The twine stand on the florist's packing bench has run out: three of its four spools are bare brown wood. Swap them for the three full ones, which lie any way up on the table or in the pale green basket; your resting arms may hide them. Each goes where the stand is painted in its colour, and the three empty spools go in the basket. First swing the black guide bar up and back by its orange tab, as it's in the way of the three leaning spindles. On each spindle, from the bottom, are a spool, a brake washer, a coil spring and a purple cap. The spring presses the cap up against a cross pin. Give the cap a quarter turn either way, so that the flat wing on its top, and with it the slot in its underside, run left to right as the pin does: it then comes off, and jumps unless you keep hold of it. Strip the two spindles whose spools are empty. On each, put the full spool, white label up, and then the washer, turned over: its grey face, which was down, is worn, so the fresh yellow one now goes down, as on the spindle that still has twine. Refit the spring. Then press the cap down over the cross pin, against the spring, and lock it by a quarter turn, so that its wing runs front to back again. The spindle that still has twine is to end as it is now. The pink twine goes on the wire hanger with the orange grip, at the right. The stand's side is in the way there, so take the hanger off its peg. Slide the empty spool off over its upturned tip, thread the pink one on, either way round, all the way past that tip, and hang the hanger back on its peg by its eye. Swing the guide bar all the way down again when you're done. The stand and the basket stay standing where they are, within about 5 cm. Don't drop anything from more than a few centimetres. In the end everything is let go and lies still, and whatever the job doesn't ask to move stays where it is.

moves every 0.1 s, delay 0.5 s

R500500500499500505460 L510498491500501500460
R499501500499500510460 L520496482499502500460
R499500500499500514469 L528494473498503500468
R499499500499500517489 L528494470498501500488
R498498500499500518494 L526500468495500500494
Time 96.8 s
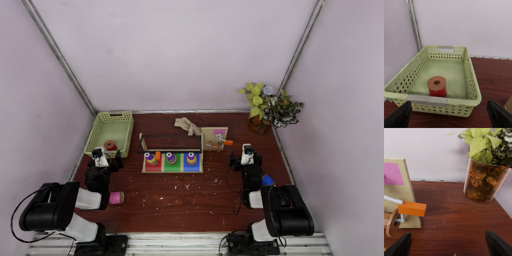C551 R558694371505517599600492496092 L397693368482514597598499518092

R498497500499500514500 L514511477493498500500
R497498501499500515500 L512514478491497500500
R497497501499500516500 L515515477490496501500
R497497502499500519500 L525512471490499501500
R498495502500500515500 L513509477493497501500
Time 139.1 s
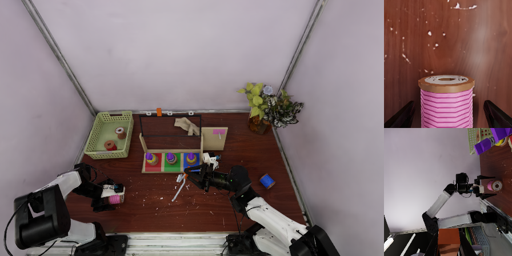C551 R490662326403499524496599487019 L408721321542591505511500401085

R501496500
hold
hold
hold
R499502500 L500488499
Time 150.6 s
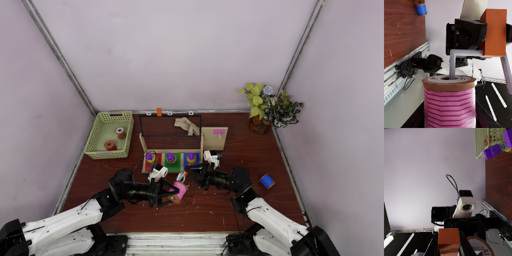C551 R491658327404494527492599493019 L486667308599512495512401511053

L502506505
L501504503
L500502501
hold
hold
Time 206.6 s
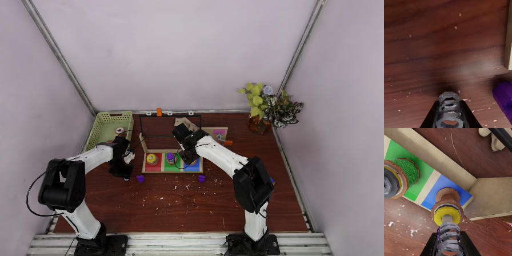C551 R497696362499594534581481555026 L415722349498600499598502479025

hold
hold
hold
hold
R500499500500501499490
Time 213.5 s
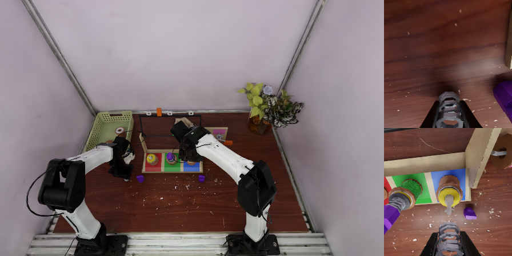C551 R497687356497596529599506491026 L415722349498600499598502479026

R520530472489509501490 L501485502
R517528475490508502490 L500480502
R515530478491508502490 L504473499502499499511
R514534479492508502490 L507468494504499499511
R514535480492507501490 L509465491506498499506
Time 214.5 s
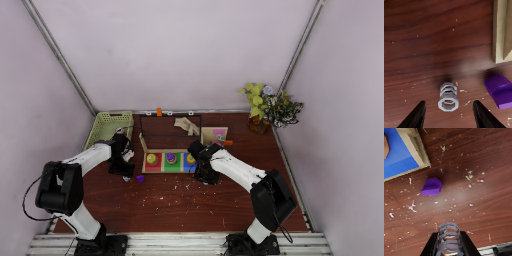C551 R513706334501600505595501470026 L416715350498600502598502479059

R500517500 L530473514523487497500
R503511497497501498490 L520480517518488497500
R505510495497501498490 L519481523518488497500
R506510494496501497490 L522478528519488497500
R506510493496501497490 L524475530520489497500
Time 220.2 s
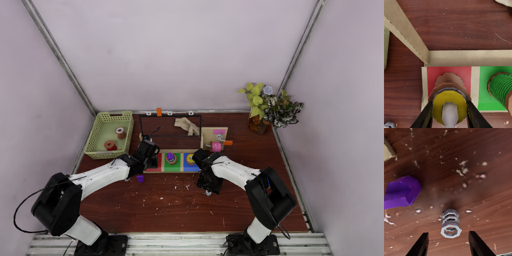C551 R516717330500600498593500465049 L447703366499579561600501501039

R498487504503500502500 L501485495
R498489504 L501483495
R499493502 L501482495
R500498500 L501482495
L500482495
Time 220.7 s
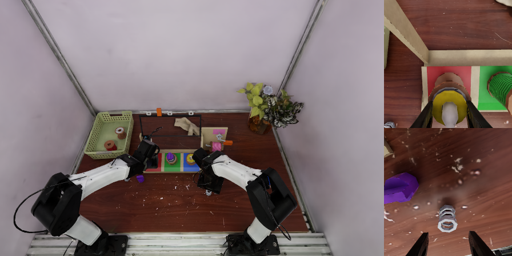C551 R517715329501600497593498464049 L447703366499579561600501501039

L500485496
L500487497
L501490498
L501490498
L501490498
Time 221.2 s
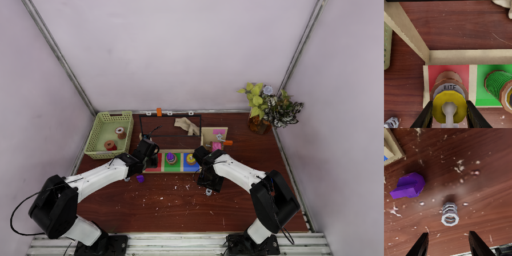C551 R516712330499600499593501464049 L447700365499579561600501500039

L501490498
L500492498
L500494500
L500496502
L500497503
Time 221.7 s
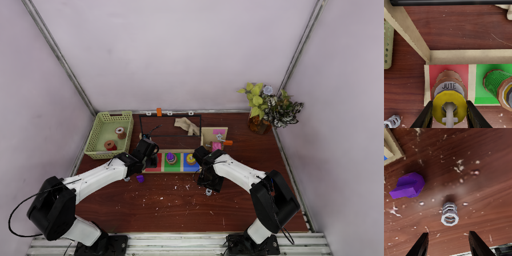C551 R516712330499600499593501464049 L447699364499579561600501500039

L500497503
L500498503
L501498502
L501499502
L501499502
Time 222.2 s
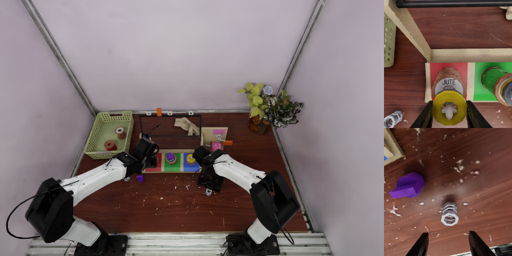C551 R516712330499600499593501464049 L447697363498580560600501501039

L501499502
hold
hold
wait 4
L499499498
L499497497
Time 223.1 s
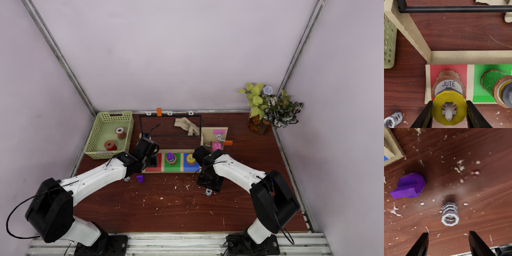C551 R516712330499600499593501464049 L447697364498579561600501501039

L499495496
L499493495
L499493494
L499493494
L499493494
L499493494
L499495494
L499498494
L499501494
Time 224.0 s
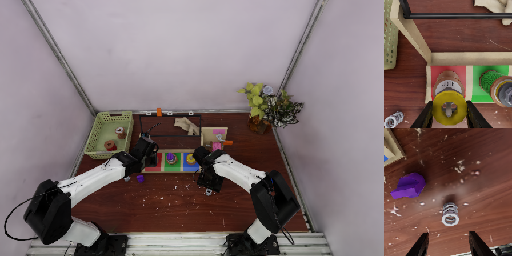C551 R516712330499600499593501464049 L447695364499578562600501501039

L498502495
L498502495
L498502495
L499501496
L499501497
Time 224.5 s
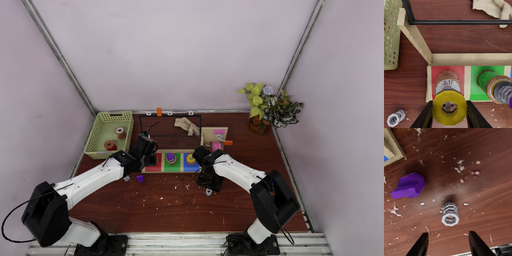C551 R516712330499600499593501464049 L447692363499578563600500501039

hold
hold
hold
hold
R498493503499499504527 L500493497500501499490
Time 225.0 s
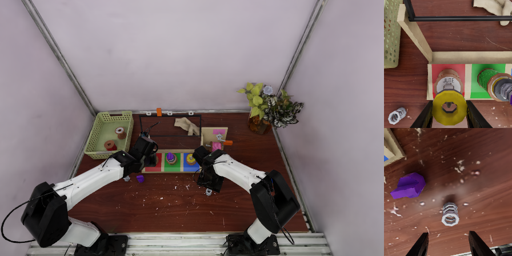C551 R516712330499600499593501464049 L447692362499579562600501501039

R495486505499498508527 L501485494
R490473509498496515514 L505479492504502494490
R484461513498494521500 L510478493506503489490
R479452515498493526500 L513480493508504484490
R478451512497491528500 L516485492509505480490
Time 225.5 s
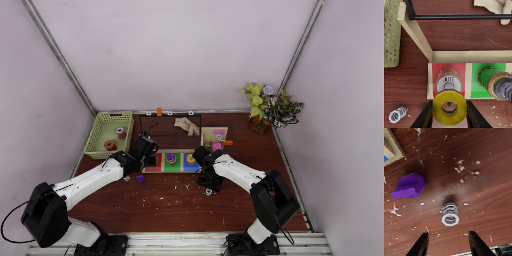C551 R516712330499600499593501464055 L447692362499579561600501501039

R477452508496490529500 L520487493509507478490
R477452506495489529500 L524484495511507476490
R476451506496489530500 L527480497512508475490
R476452507495489530500 L527478497513508475490
R476454507494489530500 L527476497513508474490
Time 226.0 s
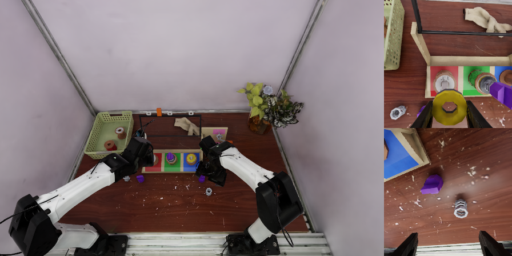C551 R514702336481598498592517465075 L448683359507573568600491499039

R476455507494489530500 L527474497514508474490
R476453506494490531500 L527472496514509474490
R476451506495490531500 L527471496514509474490
R476449507495490532500 L526470495515509474490
R477449508495490532500 L526469495515509473490
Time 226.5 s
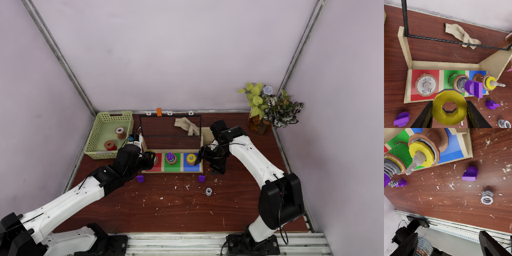C551 R508685342451587494585546472075 L452677356527559576594467492039

R478448508495491533500 L525468494516509473490
R479448508495491533500 L524465493516509473490
R478447506494491533500 L523463492517509473490
R477447505494492532500 L522462492517509473490
R482460501495494525500 L517470494514507480490
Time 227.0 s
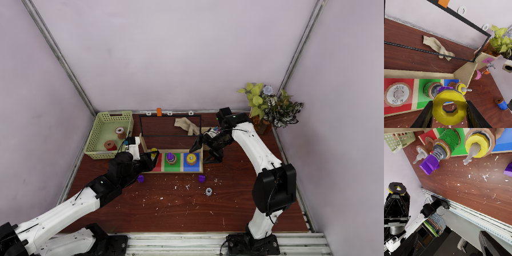C551 R501669348428567484569569477075 L459670354545537581581445480039

R479470495494496520500 L515473494513507482490
R476477493494497516500 L513475493512506483490
R473482494495497514500 L513478492511507484490
R477485497496498512500 L510484492509506487490
R482486498498499510500 L508484493509505488490
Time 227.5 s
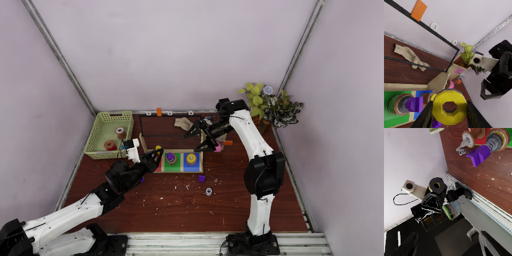C551 R494653353412541475546587481075 L465662352557510582561429466039

R486484497500500509500 L508485492509505489490
R486484495501499508500 L509487493508505490490
R487483494501499508500 L507489493507504491490
R487484495501499507500 L506490494507504491490
R491486495501499507500 L504493494506503493490
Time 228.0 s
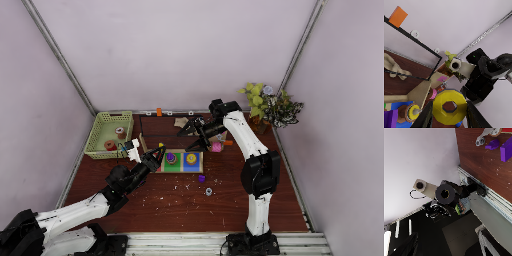C551 R487650351409529470536590477075 L469655351560491580547423457039

R494485496502499507500 L504494494506503493490
R496484497502498507500 L504492494506503493490
R497484496501498506500 L504494494505503494490
R498484495501498506500 L503497495504503496490
R498485495501498506500 L502498496503503498490
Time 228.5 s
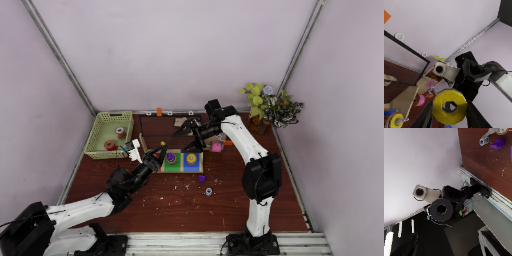C551 R483651351408527470535590475075 L471651349561480577537422450039

R498486496502498506500 L502501496503502499490
R498488497502498504500 L502503497
R499492498501499503500 L502504497
R500495499 L502504497
L502502497
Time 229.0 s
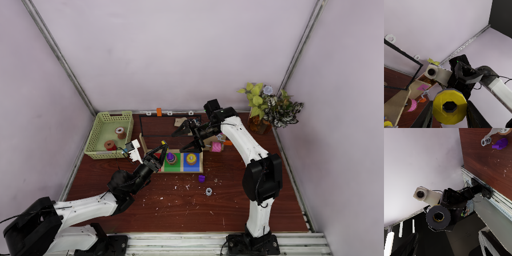C551 R482650351408526471534591475075 L472649349560472575531422446039

L502500498
R500502500 L503501498
R500502500 L502501499
R500503500
R501503500
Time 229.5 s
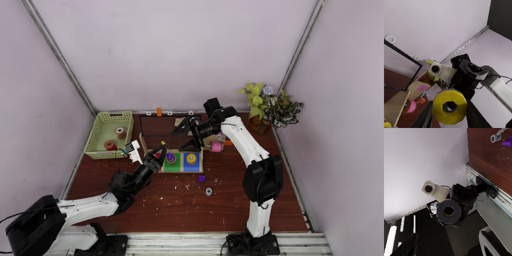C551 R481646350407522469529593477075 L472649348559471575530422446039

R500503500
R500503500
R500503501
R500502501
hold
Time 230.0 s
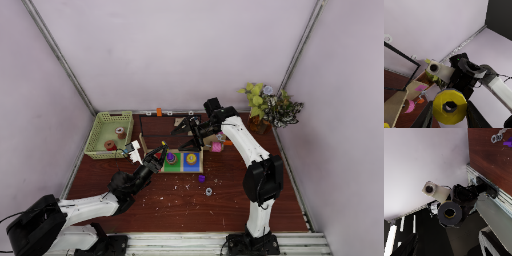C551 R481646350407522470529593477075 L473649348560470574529423444039

hold
R495502498
R489503496500500498500
R484504495
R483502496
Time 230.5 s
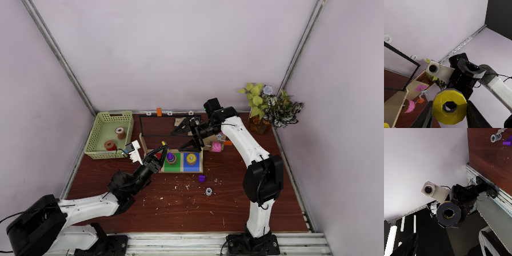C551 R481646350407522470529593476075 L473649348561470574530423444039

R488501500
R491501503502502499500
R491501504503502499500
R491503502502501499500
R493502501
R493502501502502499500
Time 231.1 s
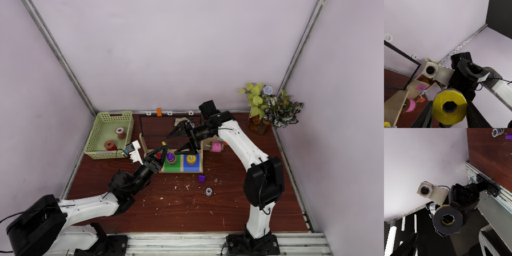C551 R477648346408522467531592475075 L473649348561471574530423444039

R493502501503502499500
R492501501503502499500
R494499503503501499500
R497500504503502499500
R498500504503502499500
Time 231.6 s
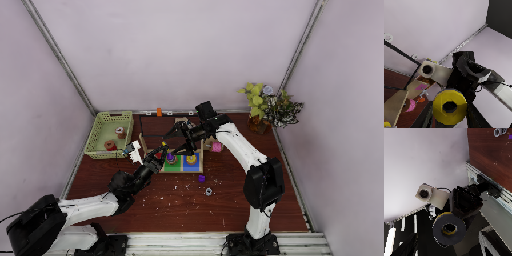C551 R474648346408522467531592475075 L473650348561471574530423444039

R499500504503502499500
R499500503
R499500503
R499500502502501500460
R499499501502500500460
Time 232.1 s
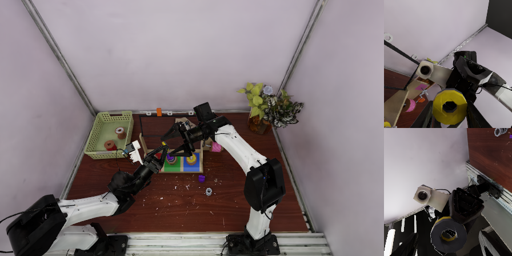C551 R472649345408522468531592475075 L473649348561471574530423444039

R500499500501500500460
R500499500501500500461
R500500500501500500462
R500500500501500500462
R500499500500500500462
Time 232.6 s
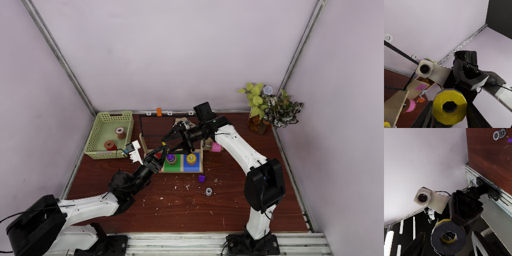C551 R472649346408524469532592476048 L473649348561470574530423444039

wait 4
L500500500499500500521
L500500500500500500521
L500500500500500500519
hold
hold
hold
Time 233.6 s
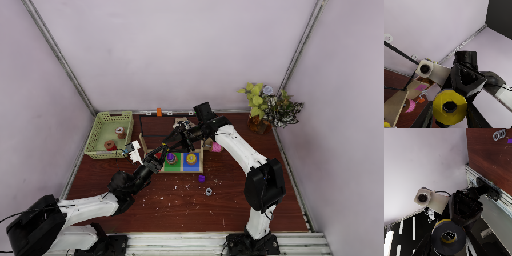C551 R472649346408524469532592476039 L473649348561470574530423444039

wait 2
R509499503502500499490 L493505492
R519500506502501498490 L486508484
R520511501506500492490 L478513481497498505515
R518527497507500486490 L474513484496496509515
R512541492508500480490 L478515494493494516508
R510548491509501477490 L484525503489493522500
R510548490512501476490 L489535512485492528500
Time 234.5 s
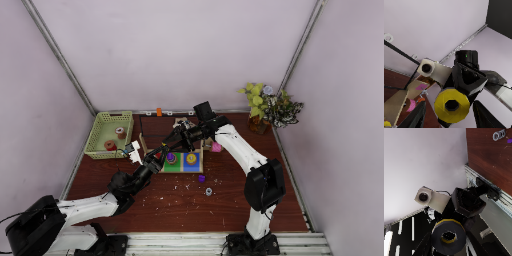C551 R472648346408525469532592478039 L472650347561471574530422445058

R511547489513501475490 L491535516484492530500
R513546490514502475490 L490532516485491530500
R513546492514502475490 L489532514485491529500
R514549494514502475490 L487534513486491529500
R513549496515503476490 L485533513486491528500
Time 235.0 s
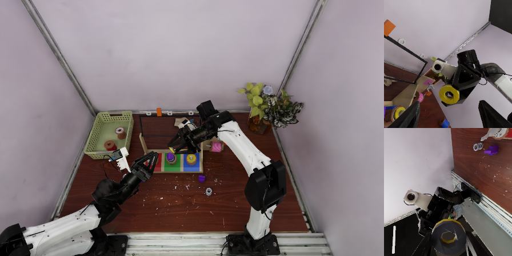C551 R477654345413542475546588490039 L463651341561479577539424448073

R514551498516503476490 L484532513487491528500
R514550498516503476490 L484532512487491528500
R513550501517503476490 L482532511488491528500
R513551501517504476490 L481532511488491528500
R514553502517505477490 L481532511489491527500
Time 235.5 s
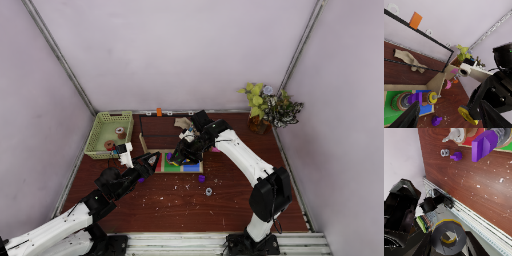C551 R480668338429568484569573504039 L460659345555511583566433465073

R515553502518505477490 L482532510489492527500
R512537507514506484490 L484523507493493520500
R511536507514506484490 L484521507493493519500
R511538507515506484490 L483521508494493520500
R511535504512506486490 L487515508495494517500
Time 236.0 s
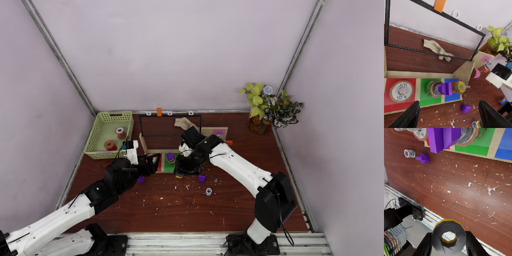C551 R484685333451587497586549518039 L457670350541539583586453480073

R513539501512506484490 L486518508495494518500
R513542503514507482490 L485520509494493519500
R513538503511506485490 L487515508496494516500
R513545503509506485490 L486517510496494515500
R514548505509507486490 L485518512497494514500
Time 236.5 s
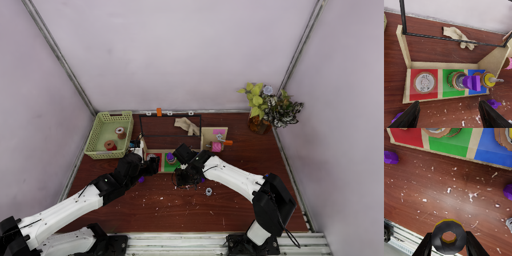C551 R486699331470594512593527525039 L453680352523557579596474490073

R513549505507506488490 L488521517498495512500
R511547503505505491490 L489523520499496510500
R509531506504505495490 L493520522501497506500
R507520506504505497490 L496519523503498503500
R507514505503504497490 L497512517503498502500
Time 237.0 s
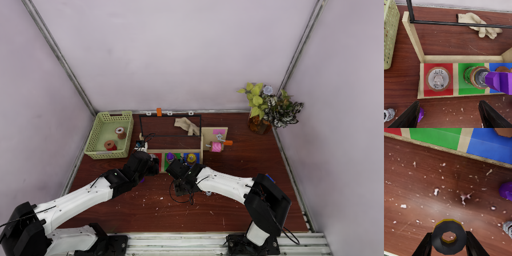C551 R488710329483596524596510527039 L450689355509566575600491497073

R510514502502504496490 L497512515503499501500
R512515500500504495490 L498512513
R513516499500504494490 L497515512
R511514499500503495490 L498515509
R508509500500502496490 L499512508
